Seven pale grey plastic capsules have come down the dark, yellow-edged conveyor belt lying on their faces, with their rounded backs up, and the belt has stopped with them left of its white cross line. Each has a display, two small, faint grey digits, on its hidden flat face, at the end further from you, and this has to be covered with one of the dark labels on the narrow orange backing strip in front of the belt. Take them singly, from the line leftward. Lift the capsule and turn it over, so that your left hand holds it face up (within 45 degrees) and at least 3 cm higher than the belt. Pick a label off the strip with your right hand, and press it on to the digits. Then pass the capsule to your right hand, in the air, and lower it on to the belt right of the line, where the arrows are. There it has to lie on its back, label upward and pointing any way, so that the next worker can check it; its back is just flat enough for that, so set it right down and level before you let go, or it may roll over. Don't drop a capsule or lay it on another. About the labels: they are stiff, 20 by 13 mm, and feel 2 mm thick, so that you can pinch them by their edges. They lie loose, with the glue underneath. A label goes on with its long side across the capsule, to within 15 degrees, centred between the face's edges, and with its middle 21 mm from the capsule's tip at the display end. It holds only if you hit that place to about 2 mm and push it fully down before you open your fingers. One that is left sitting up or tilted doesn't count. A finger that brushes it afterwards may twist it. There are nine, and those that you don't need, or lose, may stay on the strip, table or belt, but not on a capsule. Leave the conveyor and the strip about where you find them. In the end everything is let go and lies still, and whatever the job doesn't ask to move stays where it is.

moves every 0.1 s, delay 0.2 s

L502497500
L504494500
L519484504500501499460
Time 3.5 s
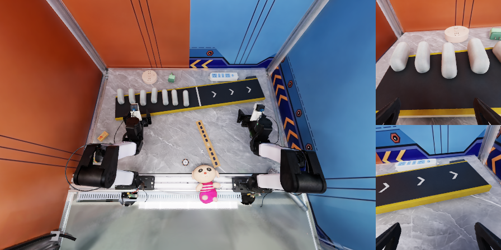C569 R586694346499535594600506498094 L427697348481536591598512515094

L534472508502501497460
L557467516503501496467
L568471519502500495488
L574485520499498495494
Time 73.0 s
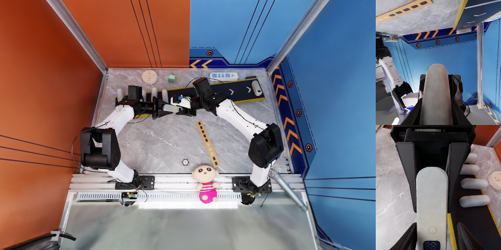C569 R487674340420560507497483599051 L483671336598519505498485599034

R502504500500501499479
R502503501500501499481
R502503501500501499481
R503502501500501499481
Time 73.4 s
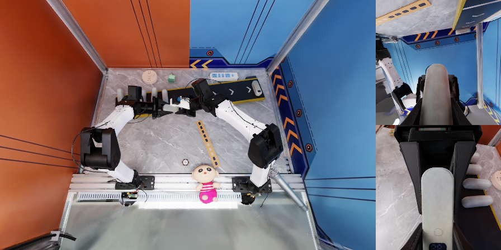C569 R486675339421560506496484599034 L482672337598519506497484599034

R502502501
R502502501
R502501501 L500498499
R502501501 L500498499
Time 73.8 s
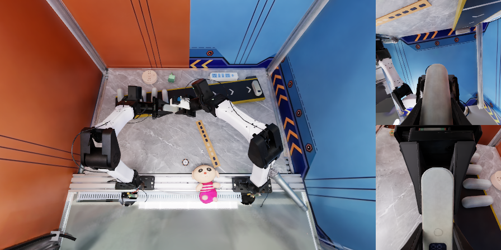C569 R486675339420560506496484599034 L482672337598520506497484599034

R502501500 L500498499
L501498500
L500498500
L500498500
L501498500
L501498500
L500498500
L500498500
L500498500
L500498500500500499518
L501498500500500499518
R508500500 L500498500500500499515
R509490499501497504490 L499503503502499502500
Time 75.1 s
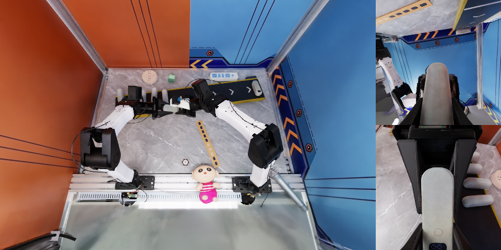C569 R488678339424564508498485599034 L482671336598517504498487599051

R518485500502496506490 L499504504504498503500
R528481500502496507490 L499505504504498503500
R536473502502498508490 L499506504504498504500
R537465504503500509490 L499506502504498505500
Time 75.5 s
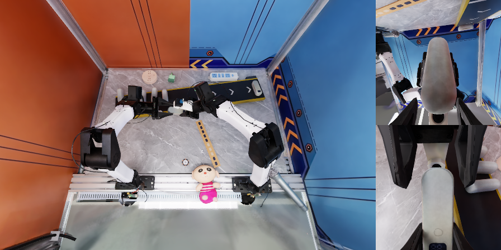C569 R497684340428569508501489599034 L483670336599516504498486599051

R547464512500508507490 L499506501512497511500
R557469518497515505490 L499505501520496516500
R568476524492524502490 L499504501535496526500
R574482528489531500490 L497507502546496534500
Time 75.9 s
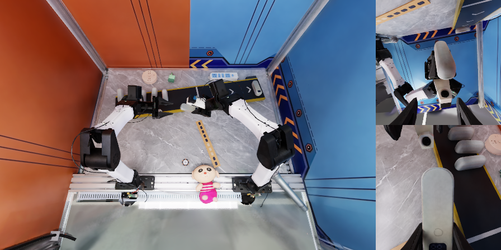C569 R513681345430570516512490599034 L483670337597523508498477597051

R576486531488536498490 L493513509553497542500
R575487532487538497490 L488518517556497547500
R575485536488539496490 L481522532556497552500
R575485541489539496490 L475524541556497555500
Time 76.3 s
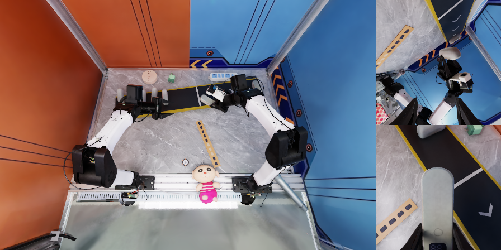C569 R544683355448580530552501585034 L483670338582549530516430570051

R576494544488540495490 L471524549555497557492
R577506541485541495490 L469522552554497559492
R577513538484541495490 L469520553552496561495
R577513537485541495490 L469517554550495562500
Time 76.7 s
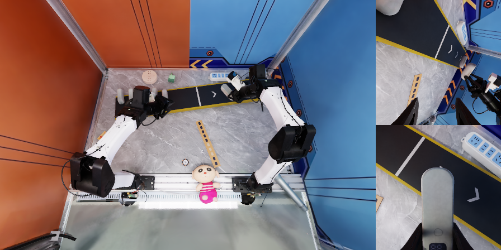C569 R567682367469587538580502560034 L479678346557563554551422536044

R570514534489534496490 L469520553545492562500
R563515530491528497490 L468522551540489563500
R541514518494518499490 L469522546534487557500
R522511511497511501490 L471518541530486550500
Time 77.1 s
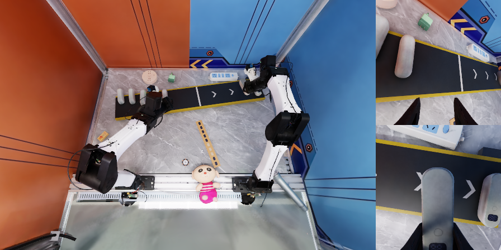C569 R592688380492594533597500526034 L473687359521558579589455509044

R505504504499505503490 L474512532523487536500
R495496506502501504490 L478507525517489524500
R493493510504500504490 L484498516513492514500
R493493511504500504490 L489496511509494508500
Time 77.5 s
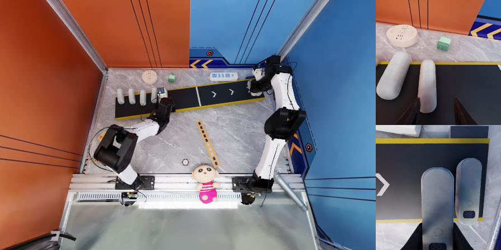C569 R600693380497596527599498516034 L467695368494544589599493510044

R493493511504500504490 L492497506506496504500
R493494511504499504490 L493501504504497503500
R493495508504499504490 L494504503502497503500
R493497505502499504490 L494506502501497503500
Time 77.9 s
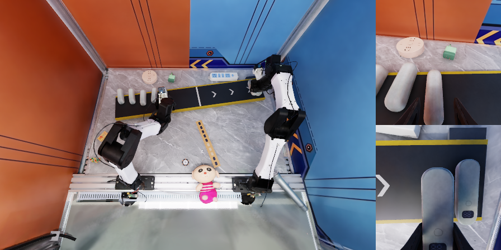C569 R600691381497596529599498516034 L466693371490537592599497512044

R494498504502499503490 L495507501500498502500
R496499504 L496505500
R498499502 L498502500
R499499502
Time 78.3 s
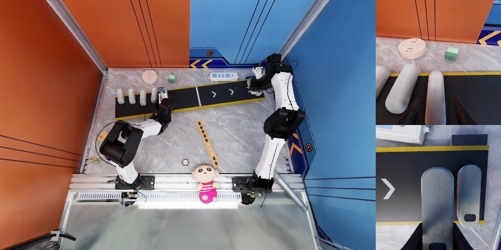C569 R598691382494595530599501516034 L465694371488537592599499513044

hold
L500502499
hold
hold
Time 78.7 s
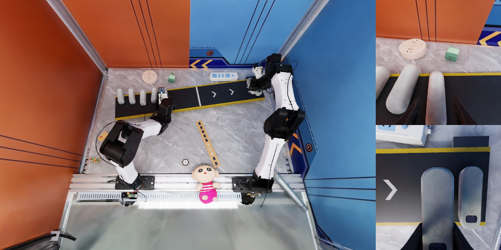C569 R598691382493595531599502516034 L465694371488536592599499513044

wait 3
R500502500
R500503501 L500501500
R500508502 L499504502
R500513503 L498508504
R500522502 L498516508
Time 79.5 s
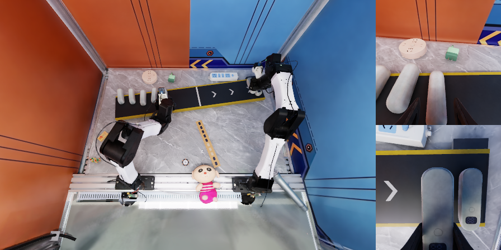C569 R598691383494595532599501516034 L464695371488537592599499513044

R500529501 L498520513
R500531500 L498521517
R500525502 L500518520503501499500
R501517504 L502507521505501498500
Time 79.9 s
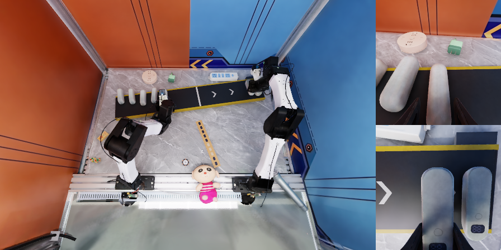C569 R598699382493595529599502517034 L463704372486540591599502514044

R501511504 L503499519506501497500
R501505503 L503495513504501498500
R500505499 L503495509503501499500
R500505496 L502495507
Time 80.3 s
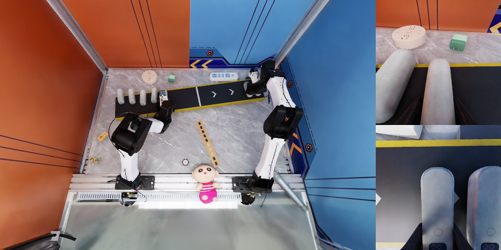C569 R598702385493594532599501517034 L463708376486538592599500515044

R500505495 L502495507
R500505495 L502495507
R500505494 L502495507
R500505494497500500514 L502495506501501499471
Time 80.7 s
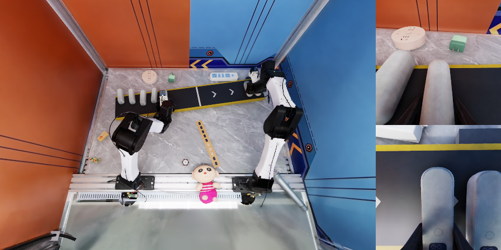C569 R598703385493594533599501517034 L463708376487537592599500514044

R500505494497500500511 L501496504501501499471
R500505494497501500510 L501498502501501499481
R500502496 L501498501501500499481
R501500498 L501498501501500499481
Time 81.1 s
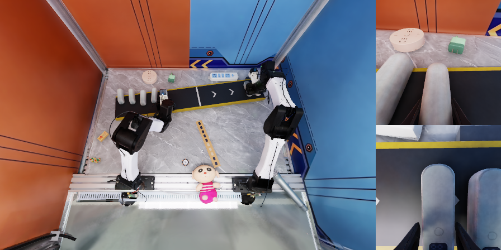C569 R598704384493595532599501517044 L463707377488537592599500513034

L501498501
R501495499 L501494501
R502492498 L501491501
R502478495 L500477500
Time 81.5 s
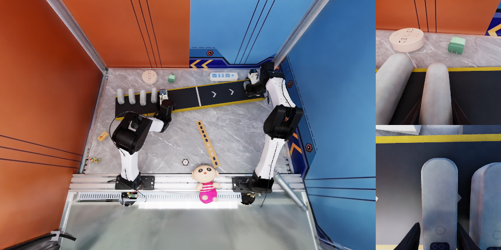C569 R598704383493595530599502516045 L463707377488537592599500513034

R502465492 L500463500
R503455490 L501450497
R504444492505500499500 L503439495502500497490
R500439487506500499500 L507438488500503488490
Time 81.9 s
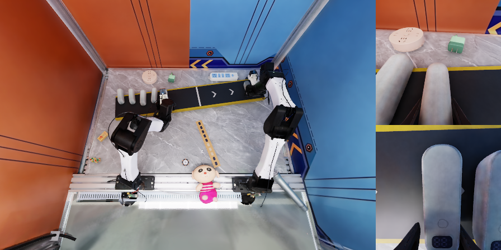C569 R597703380493596525599503516044 L463704377488540591599501513034

R495439481506500499500 L510446479496505481490
R477447464504499499500 L514455469488508467490
R460457448501499499500 L516464462481509456490
R444472439498497499500 L517472456472509448490
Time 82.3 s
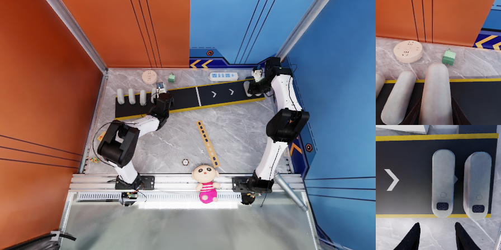C569 R596688374494595529599502516044 L466687373498541591599487508034

R438480441497497498500 L521477452466508443490
R438490443496497498500 L526480448460506441490
R441499444494498497500 L530482443456505439490
R442506442493498497480 L531484439451503440490
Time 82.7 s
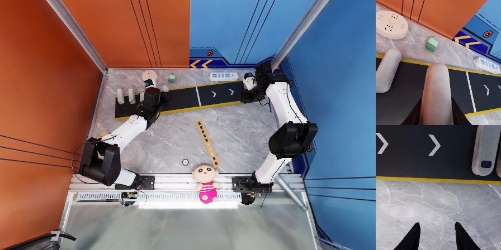C569 R575682353493597522597502523044 L469680363528557577581442513034

R443510442492498497480 L531484437447502440490
R444515442492499497488 L530482442444502442490
R444518444492499497500 L528480446442501442490
R446526446492500497500 L523478458439502444490
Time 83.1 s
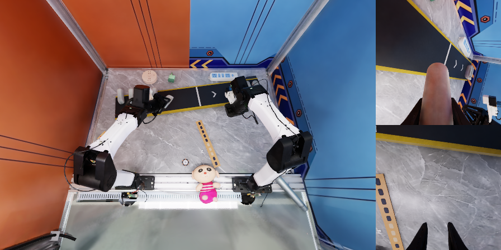C569 R551688330496599509595501532026 L477679346566560545534423554034

R447531448492500497500 L520482468436504446490
R455537458494502498500 L515486476439506452490
R460543467495503499500 L512483479445507457490
R475540482497504500500 L510478481460507467490
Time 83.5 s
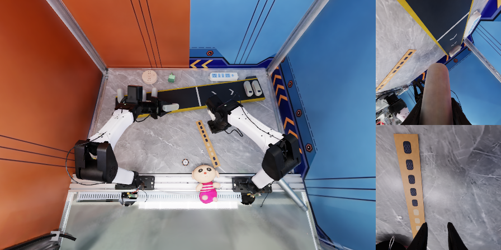C569 R535696313500600500592500538025 L480678341588543522503450587034

R485533492499504501500 L508476484472506476490
R492517500501504502500 L506476488484505484490
R494508504501503502500 L504480490490505489490
R496504503 L503485492493504492490
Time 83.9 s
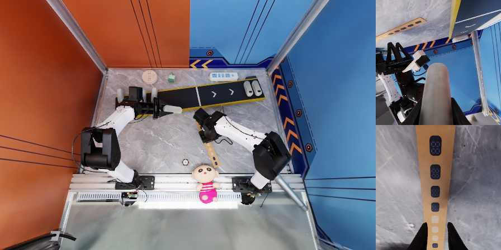C569 R530707308501600498593500536025 L482675338596525509496480598034

R498504501 L502488492494503493490
R498503501 L502491490494503494490
R498503501 L502492490494503494490
R499503501 L501493491496503495490
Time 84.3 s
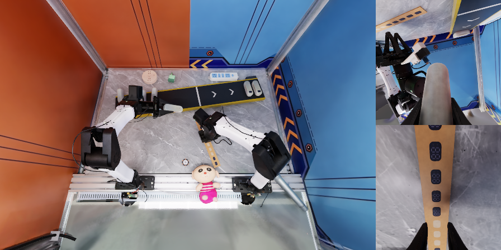C569 R529708308500600498594500535025 L483673338597522507497482598034

L501495492496502497490
L500498494497501499490
L500499496
L500499498
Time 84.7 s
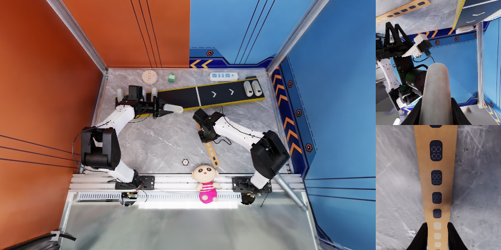C569 R529708308500600498594500535025 L483672337598518505498485599034

hold
hold
hold
R499501501
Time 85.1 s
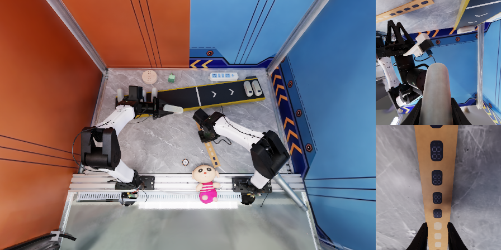C569 R529708308500600498594501535025 L483672336598519504498487599034

R498504502
R498509502
R499514502501501500500
R499514501
R501513499
